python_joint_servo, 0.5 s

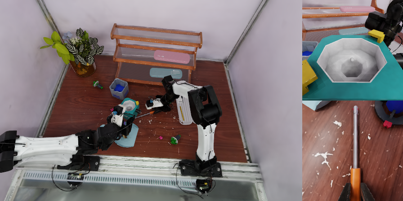R joints 25 119 77 -47 -35 -89, 307 -64 16, -22 54 -81, 92 38 1, 12. L joints -71 55 22 9 -44 -20, 200 69 173, 86 -41 -30, -41 -91 6, 58. Camera -135 -40 883, 51 0 -86, 4 -100 2
right.servo_j([0.437, 2.082, 1.350, -0.814, -0.618, -1.557])
right.gripper.move(0.012)
left.servo_j([-1.231, 0.951, 0.386, 0.161, -0.759, -0.357])
left.gripper.move(0.058)

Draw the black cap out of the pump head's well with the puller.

right.servo_j([0.443, 2.025, 1.405, -0.939, -0.591, -1.556])
right.gripper.move(0.000)
left.gripper.move(0.017)
